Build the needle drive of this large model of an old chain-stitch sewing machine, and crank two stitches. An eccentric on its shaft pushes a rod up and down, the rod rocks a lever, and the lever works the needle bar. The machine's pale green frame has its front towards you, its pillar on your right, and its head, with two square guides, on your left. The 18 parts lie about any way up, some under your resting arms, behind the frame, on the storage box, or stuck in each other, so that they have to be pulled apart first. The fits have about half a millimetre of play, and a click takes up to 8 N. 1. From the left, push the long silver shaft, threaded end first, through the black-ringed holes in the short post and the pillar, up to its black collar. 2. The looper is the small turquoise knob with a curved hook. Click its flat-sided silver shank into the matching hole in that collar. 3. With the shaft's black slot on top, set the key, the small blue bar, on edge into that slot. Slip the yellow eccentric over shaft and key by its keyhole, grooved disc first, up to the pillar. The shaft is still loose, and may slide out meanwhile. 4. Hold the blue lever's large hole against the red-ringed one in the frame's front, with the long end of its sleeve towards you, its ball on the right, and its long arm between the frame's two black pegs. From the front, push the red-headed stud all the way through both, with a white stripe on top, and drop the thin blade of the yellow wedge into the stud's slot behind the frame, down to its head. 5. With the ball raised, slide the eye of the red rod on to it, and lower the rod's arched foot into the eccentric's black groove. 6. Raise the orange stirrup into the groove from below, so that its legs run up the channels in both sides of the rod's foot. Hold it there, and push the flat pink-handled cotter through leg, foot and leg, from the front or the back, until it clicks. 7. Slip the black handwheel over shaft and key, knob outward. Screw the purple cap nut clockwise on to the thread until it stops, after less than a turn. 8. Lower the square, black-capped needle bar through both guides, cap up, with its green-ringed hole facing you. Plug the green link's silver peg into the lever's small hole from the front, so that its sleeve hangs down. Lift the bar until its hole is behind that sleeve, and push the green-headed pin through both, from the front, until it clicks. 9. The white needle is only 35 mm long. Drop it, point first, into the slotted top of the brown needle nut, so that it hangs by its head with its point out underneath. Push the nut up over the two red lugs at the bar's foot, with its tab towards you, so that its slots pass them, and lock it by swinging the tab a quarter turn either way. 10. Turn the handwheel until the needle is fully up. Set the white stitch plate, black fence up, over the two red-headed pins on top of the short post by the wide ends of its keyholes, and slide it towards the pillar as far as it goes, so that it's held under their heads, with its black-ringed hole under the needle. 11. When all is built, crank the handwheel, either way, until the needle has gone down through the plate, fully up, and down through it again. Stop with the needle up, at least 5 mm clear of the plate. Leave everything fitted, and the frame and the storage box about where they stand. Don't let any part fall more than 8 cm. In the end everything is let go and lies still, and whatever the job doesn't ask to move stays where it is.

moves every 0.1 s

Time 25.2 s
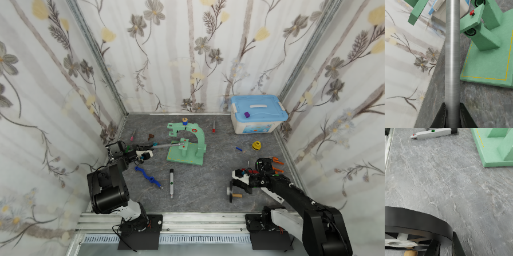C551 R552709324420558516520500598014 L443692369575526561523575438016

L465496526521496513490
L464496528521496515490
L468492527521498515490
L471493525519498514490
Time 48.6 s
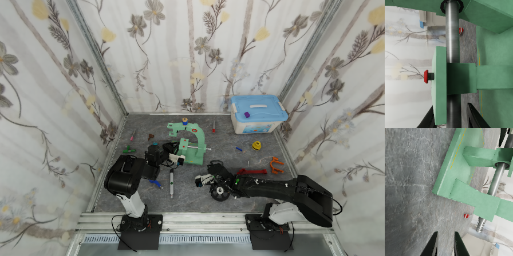C551 R522703343466560572473420554019 L480700378564523573495597475033

L496502502
L498502502
L498502501
L498502501
L498502501
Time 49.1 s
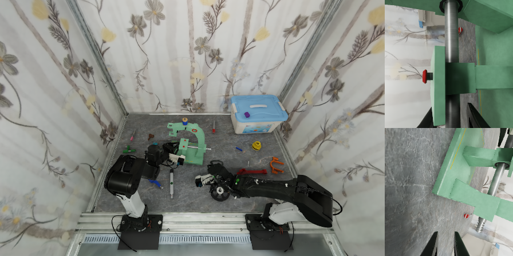C551 R522703343466560572473420554019 L480700378564524573495596474033

L498501501
L498500501
hold
hold
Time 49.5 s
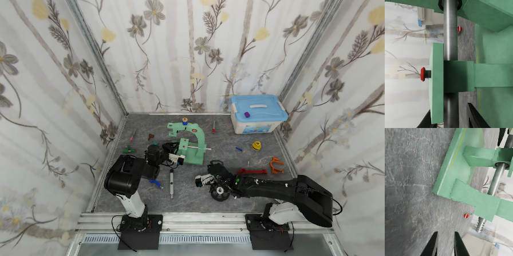C551 R522703343466560572473420554019 L479701378564524573495596473033

hold
hold
R507501504497502501500 L493497491
R514503508493504501500 L486494483
R526505513487507503500 L481492475494497498514
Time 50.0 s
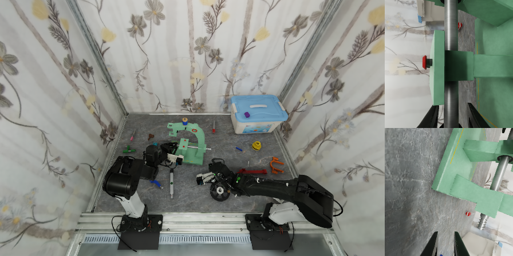C551 R525703346468562571475422557019 L476700377561524575496596472037

R532506515481509504500 L482491471489495495514
R536509515478509507500 L486492473483494493508
R536512512476509508500 L486499475478492491500
R523513501481504506500 L490509481480494494500
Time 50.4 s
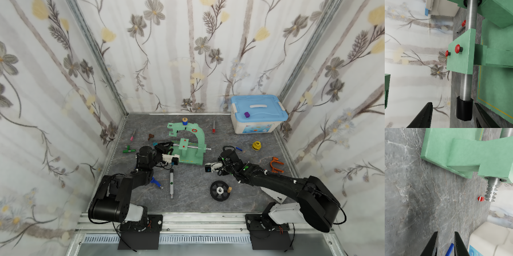C551 R539703355473571565489431571019 L471692371558527577505593464047

R521513500481504507500 L489511482478492494500
R522512502480505510500 L487509483476490494500
R519509503484505508500 L489504487481492495500
R522511505483506509500 L487496489483491494500
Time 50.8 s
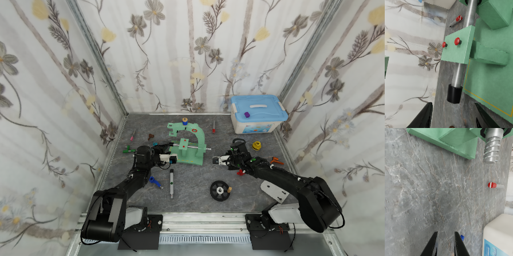C551 R547704359472577558500440580019 L467692367553537576514585449047

R521516503480505511500 L484500489480490493500
R518516501483504509500 L487502489483492495500
R521516503483505511500 L485502491483491495500
R520515502482505514500 L483506492481490494500
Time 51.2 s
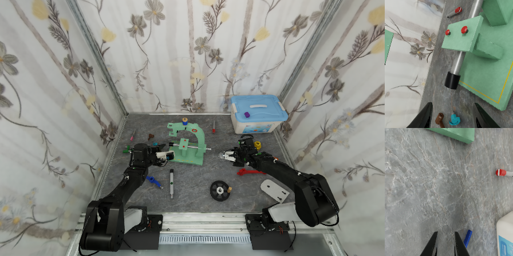C551 R556706363469581550513451586019 L462691366548547574524575438047

R515513502485504512500 L486506494484491496500
R518512504485505513500 L486507496484490495500
R518513503484505515500 L485510498483490495500
R514512502486504513500 L487508499486492496500
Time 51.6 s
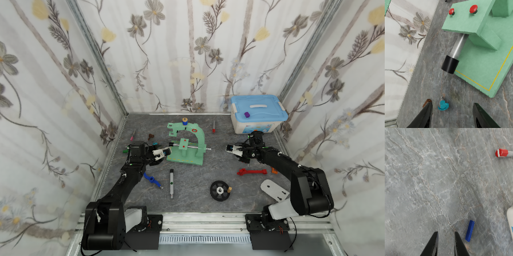C551 R565707368464581546528462588019 L457693366542556571534563430047

R518512503487505514500 L487511502485490496500
R517512502486505517500 L488513503483489496500
R512510501488504515500 L490511503486491497500
R518511504488506516500 L488510506485489497500
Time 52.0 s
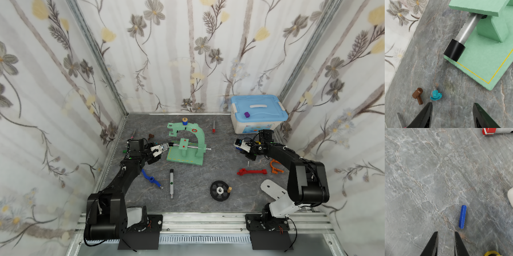C551 R574708373459580544540473587019 L453696368537565566544551426047

R517510503488506519500 L488511507484488497500
R511509501489504516500 L490509506487490498500
R516510504489506518500 L489510507486489498500
R516510505489507521500 L489511508484487498500
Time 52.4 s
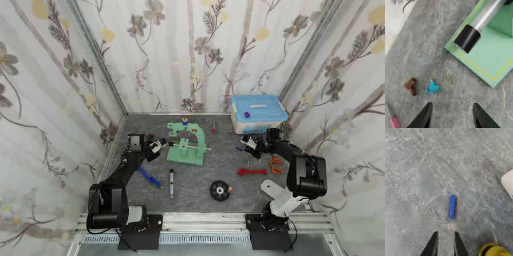C551 R583709377453577543550483585019 L450699371531573561553539425047

R509510502491505518500 L491509507487490499500
R502515501491505516500 L491509508486488500500
R489517501492503514500 L490511508484486500500
R485516501493501512500 L489512513481484501500
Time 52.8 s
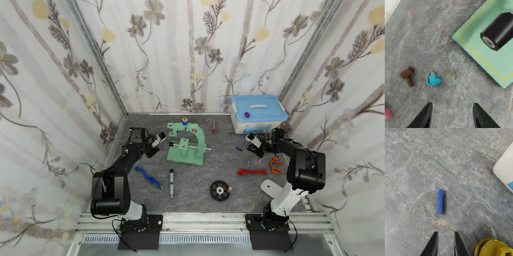C551 R587712380448573544557492581019 L446701376523581554564529429047

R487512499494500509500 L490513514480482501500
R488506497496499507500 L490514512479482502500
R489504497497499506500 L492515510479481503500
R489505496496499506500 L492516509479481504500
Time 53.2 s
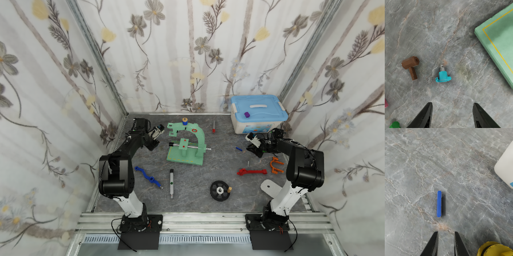C551 R587713381446572544558494581019 L442703385513590542576518438047

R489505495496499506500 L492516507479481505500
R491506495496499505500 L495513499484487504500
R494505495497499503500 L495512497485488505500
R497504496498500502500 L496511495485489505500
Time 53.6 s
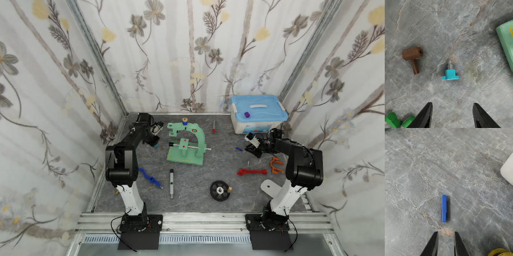C551 R585714381443571542558498581019 L439706389503595531585514449047

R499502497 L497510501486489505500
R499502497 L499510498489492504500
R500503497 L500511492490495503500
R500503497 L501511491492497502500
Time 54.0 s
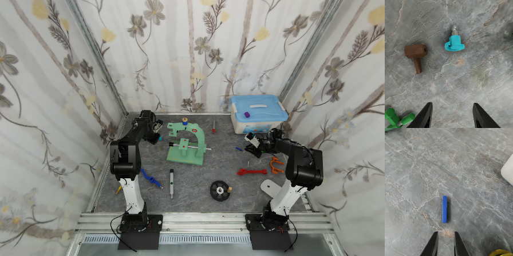C551 R584714381442570542558499581019 L438708391498597523589512456047

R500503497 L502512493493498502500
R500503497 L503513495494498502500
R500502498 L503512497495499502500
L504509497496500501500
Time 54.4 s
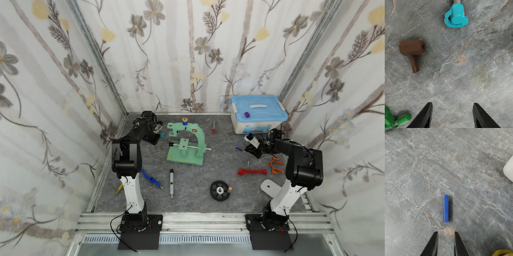C551 R584714380442570541558500581019 L438711391497598520590512458047

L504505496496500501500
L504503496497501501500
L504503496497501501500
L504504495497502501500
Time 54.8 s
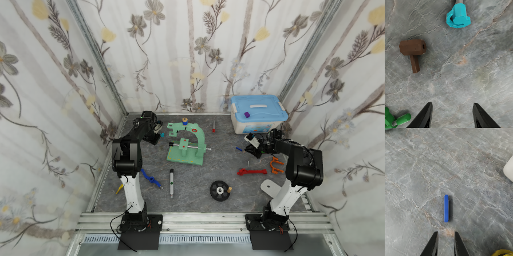C551 R584715380442570541558500581019 L437711391496598520591512459047

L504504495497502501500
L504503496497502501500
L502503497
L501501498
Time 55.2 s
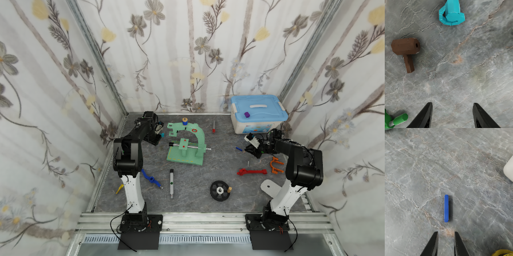C551 R584715380442570541558500581019 L439713390496598517590511458047

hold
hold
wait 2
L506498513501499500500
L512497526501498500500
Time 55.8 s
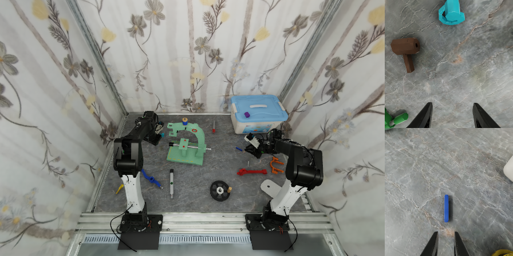C551 R584715380442570541558500581019 L439712392495598517590512458047

L517496535501497499500
L517498532499495499500
L513499522497494499500
L509500514497494500500
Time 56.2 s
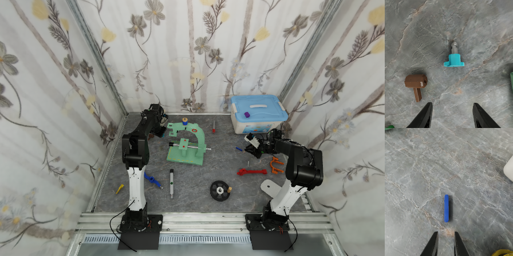C551 R584715380442570541558500581019 L445710405496598520591512459047

L506501508496495500500
L504502503496496500500
L502506503497496500500
L501509501497496500500
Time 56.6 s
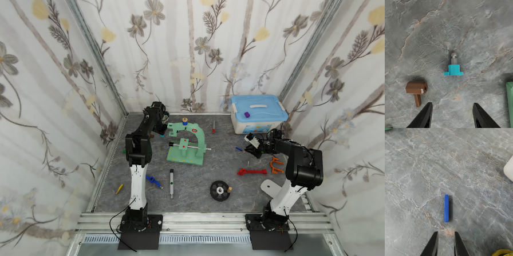C551 R584715380442570541558500581019 L447710408495598519591512461047

L501510502498497500500
L502510504499497500500
L502509505
L502508507
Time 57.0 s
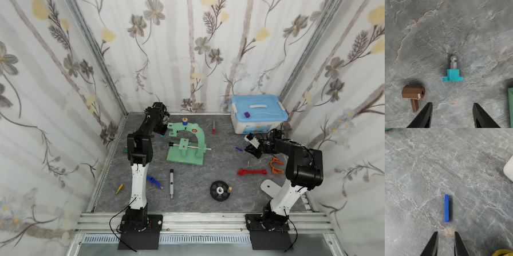C551 R584715380442571541558500581019 L447712409495598518592512462047

L501507506
L500505503
L500504500
L500503500
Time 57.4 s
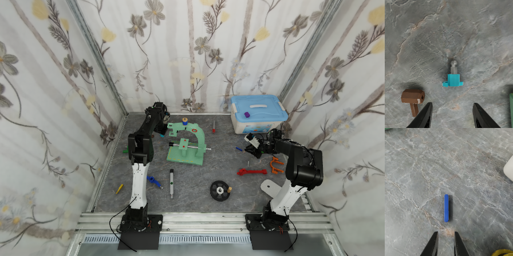C551 R584715380442571541558500581019 L448713410495598518592512463047

L500503500
L500503500
L500503500
L500503500
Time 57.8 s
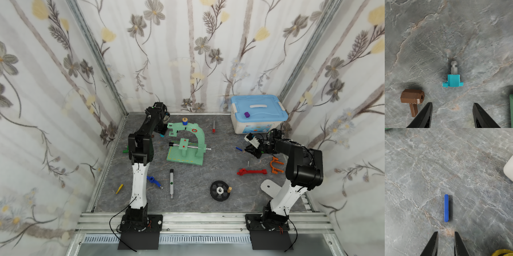C551 R584715380442571541558500581019 L448714410495598518592511464047

hold
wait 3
R496505503500499500500 L500505502
R491510506 L500512503
R488514508 L499517504
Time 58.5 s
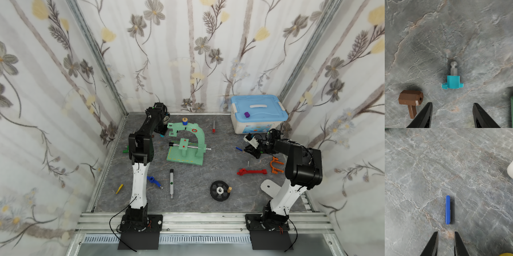C551 R583716380442571540557500582019 L448715411495598517593511464047

R489514510 L499520503
R492511510501500500500 L498520502
R496506510 L498516501
R497505509 L498514501
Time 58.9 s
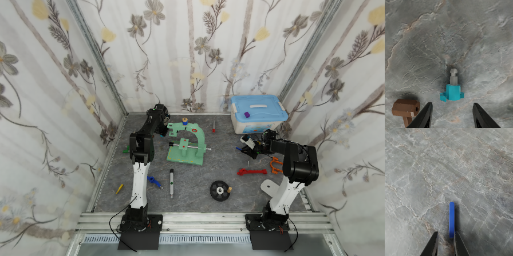C551 R580720381441571538556501583019 L448719412495598517593511464047

R497504510 L497513500
R496504510 L496515500
R495505510 L496516500
R496505510 L496516500
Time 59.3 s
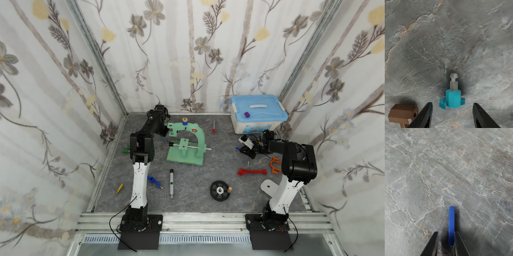C551 R578722382441571538556501583019 L448721412495598518593512464047

R497503509 L497513499
R499501508 L497510498
R500499507 L498507498
R501499506 L498507498
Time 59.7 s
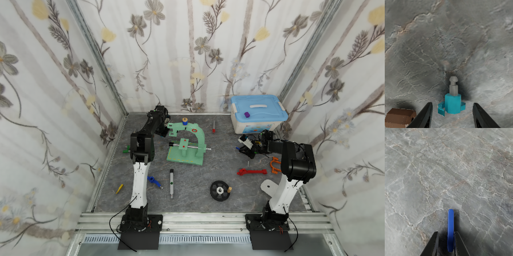C551 R578723383441571539556501583019 L448722412495598518593511464047

R500499506 L498507498
R500499506 L498507498
R500499505 L498506498
R500499504 L499504498
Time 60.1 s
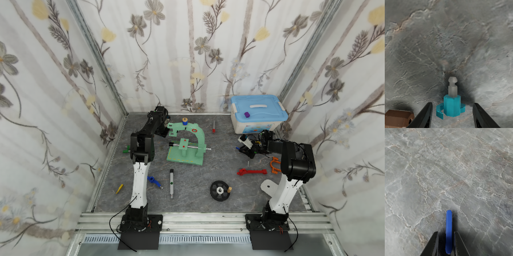C551 R578723383442571539556501583019 L448723412495598517593511464047

R500498503 L499502499
R501498503
R500499502
R500499502
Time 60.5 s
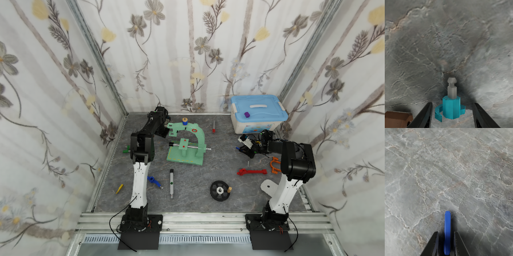C551 R578723384442571540557500582019 L448724412495598517592511463047

hold
hold
hold
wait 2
R500500500500500500481 L499499500499499500470
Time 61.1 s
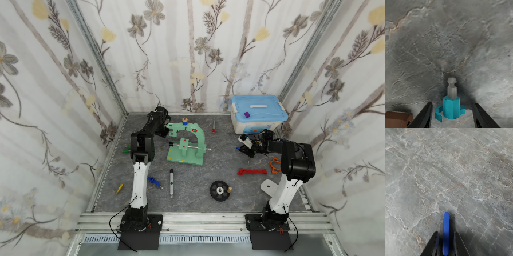C551 R578722384442571540557500582013 L448724412495598517592511463041

R500500500500500500481 L499499500499499500470
R500500500500500500494 L499499501500499500484
R500500500500500500495 L500498502500500500488
R500500500500500500495 L500499501500500500488
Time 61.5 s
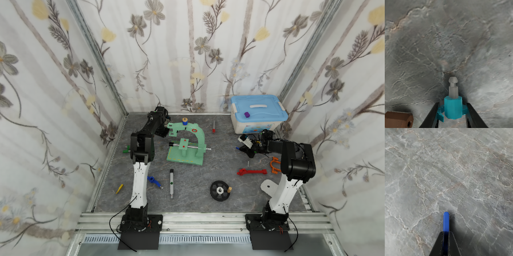C551 R578722384442571540557500582006 L448724412495598517592511463030

L500499501500500500488
hold
hold
hold
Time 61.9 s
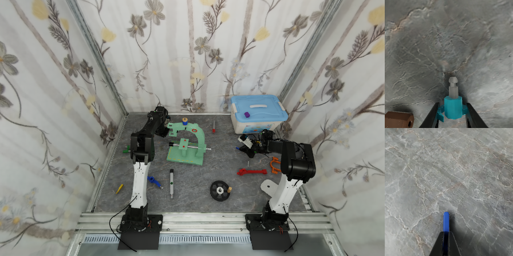C551 R578723384442571540557500582006 L447724412495598517592511463030

hold
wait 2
R500489499 L500488501
R500478499 L500477501
R491467496499497500495 L500474501504505498490
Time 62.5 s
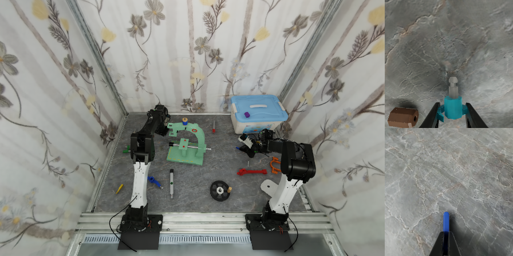C551 R578721384442571539557501582006 L448720413495598518592512463030

R481458493499494500495 L500477498506510496490
R479457491500492500495 L500483494506512496490
R472463487499491500495 L502476498511514495490
R468471482498491500495 L505470504516515494490
